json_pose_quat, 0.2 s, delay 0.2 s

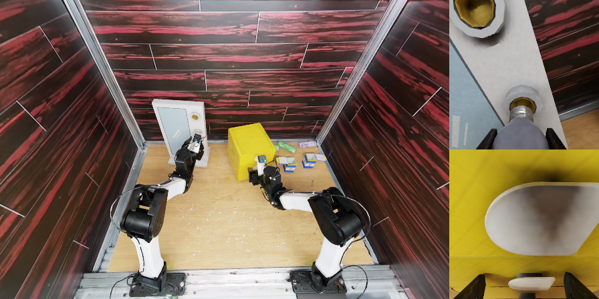R 465 -113 119, 90 23 -36, 25 -97 0, 68. L 550 189 238, 99 -12 0, -11 -93 -34, 42. Camera -76 60 882, 66 -2 -75, -2 -100 1
{"right": {"position": [0.465, -0.113, 0.119], "rotation": [0.069, -0.818, -0.103, -0.561], "gripper": 0.068}, "left": {"position": [0.550, 0.189, 0.238], "rotation": [0.081, -0.687, 0.164, -0.704], "gripper": 0.042}}

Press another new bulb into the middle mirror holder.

{"right": {"position": [0.466, -0.114, 0.117], "rotation": [0.069, -0.820, -0.105, -0.559]}, "left": {"position": [0.550, 0.189, 0.239], "gripper": 0.035}}
